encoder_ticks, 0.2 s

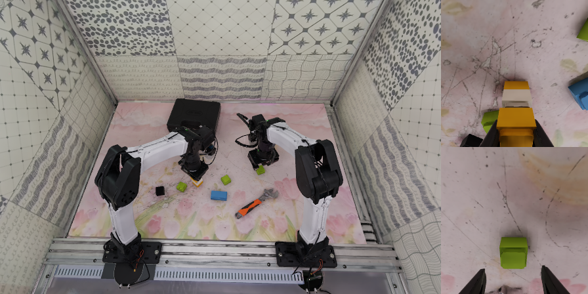R joints 22 111 83 -61 1 0, 333 -172 50, -1 0 -100, 37 -93 0, 58. L joints -38 108 81 -64 -2 2, 273 97 63, -2 1 -100, -63 -77 0, 31. Camera -160 -33 898, 57 3 -82, 2 -100 -2
2295,3311,2988,1349,2054,2043,58,1618,3281,2974,1320,2030,2068,31

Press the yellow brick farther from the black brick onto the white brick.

2295,3311,2988,1349,2054,2043,58,1618,3283,2976,1322,2035,2066,0
